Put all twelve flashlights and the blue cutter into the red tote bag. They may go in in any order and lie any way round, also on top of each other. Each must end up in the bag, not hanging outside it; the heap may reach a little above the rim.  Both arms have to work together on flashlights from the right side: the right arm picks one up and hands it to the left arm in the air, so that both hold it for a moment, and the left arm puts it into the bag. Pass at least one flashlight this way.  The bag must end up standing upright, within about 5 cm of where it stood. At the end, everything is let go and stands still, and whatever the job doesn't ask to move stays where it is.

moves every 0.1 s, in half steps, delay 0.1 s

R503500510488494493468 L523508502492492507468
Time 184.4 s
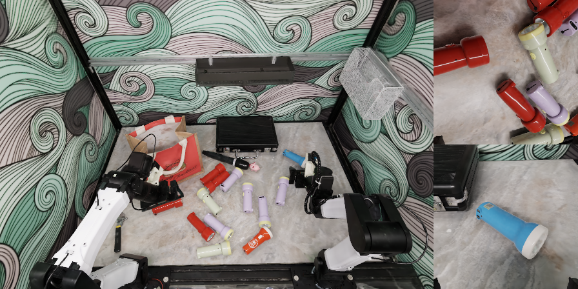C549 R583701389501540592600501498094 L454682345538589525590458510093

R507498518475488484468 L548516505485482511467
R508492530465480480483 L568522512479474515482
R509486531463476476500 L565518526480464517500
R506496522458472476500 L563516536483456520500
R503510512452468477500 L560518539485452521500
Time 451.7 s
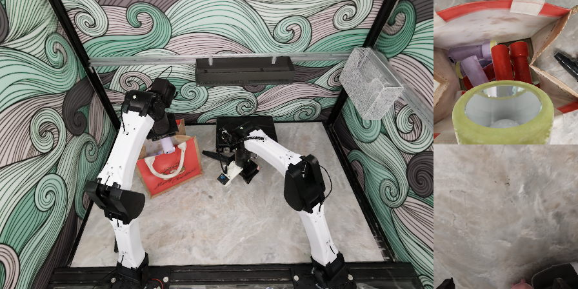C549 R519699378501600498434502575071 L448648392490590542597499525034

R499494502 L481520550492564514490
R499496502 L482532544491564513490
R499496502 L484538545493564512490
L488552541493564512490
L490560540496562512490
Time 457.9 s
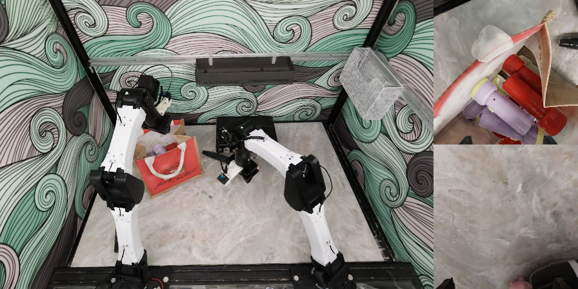C549 R518698378501600499434501575071 L445654403503591541596509473051

L508460434498440489500
L506454438507438490500
L504448436512436491500
L504454436514436491500
L504460444516436492500
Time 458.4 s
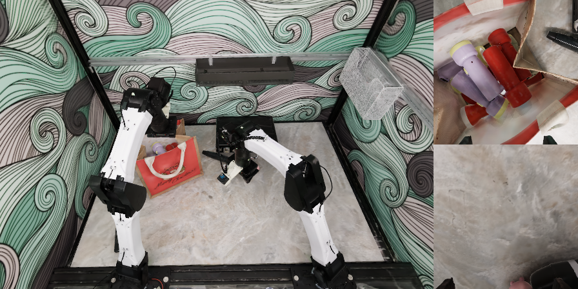C549 R518698378501600499434501575071 L452650389498593537600499507051

L494472464515450496500
L493474475517452497500
L494476478517456497500
L494476478517458497500
L492472484518466499500
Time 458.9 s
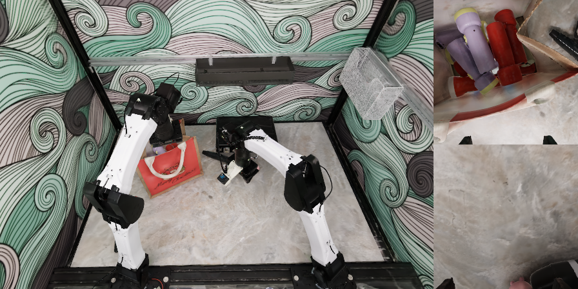C549 R518698378501600499434501575071 L455650383494593536596496527051

L489470487518470499500
L487472491518472499500
L488474489517474500500
L491476488517474500500
L490474490519476501500
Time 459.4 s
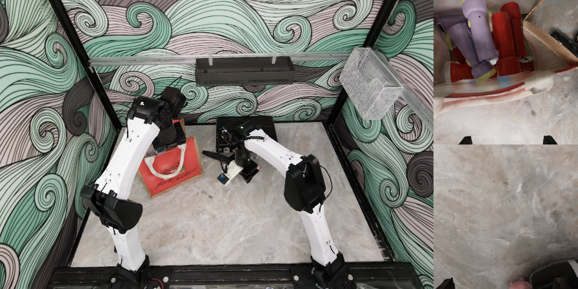C549 R518698378501600499434501575071 L457650379492593537592493539051

L487476491519476501500
L485474497518480503500
L483474503518486503500
L481474506515490503500
L481474506515492503500
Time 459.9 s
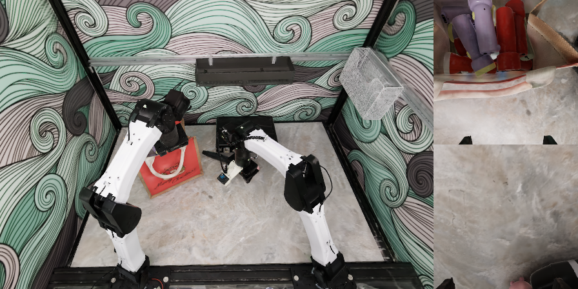C549 R518698378501600499434501575071 L458650377490592538589491545051

L481474506514492505500
L482474504514492505500
L484476505514494505500
L488480503510496503500
L492488504507498500500
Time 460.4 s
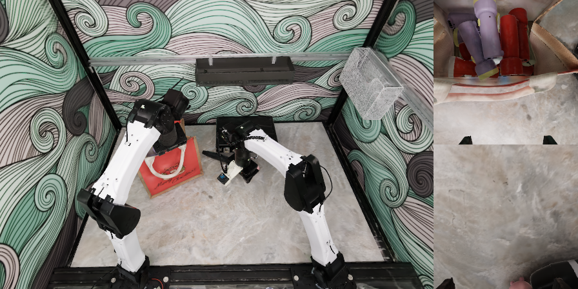C549 R518698378501600499434501575071 L455647377487590542588490547051

L498498503
L502504504
L504506501
L503506500
L502506501
L502506501
L502506501
L503506500
L503506500
L503506500
L502506501
L502504501
L502504501
L503502500
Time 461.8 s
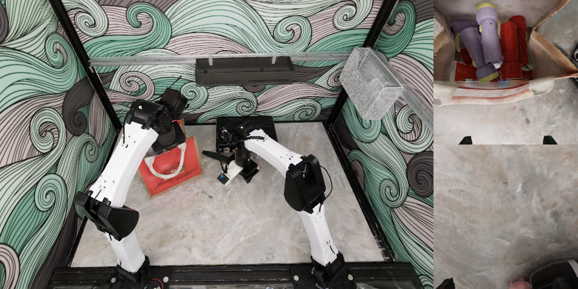C549 R518698378501600499434501575071 L455646378487589543588490547051

L502504501
L503502500
L502502501
hold
hold
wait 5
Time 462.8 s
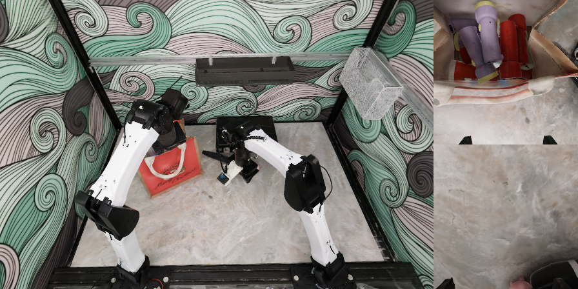C549 R518698378501600499434501575071 L455647378487589543588490547051

hold
hold
hold
hold
hold
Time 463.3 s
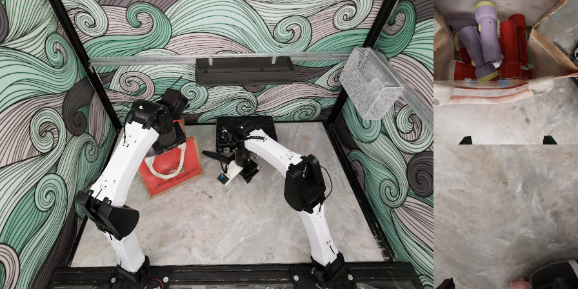C549 R518698378501600499434501575071 L455647378487589543588490547051

done
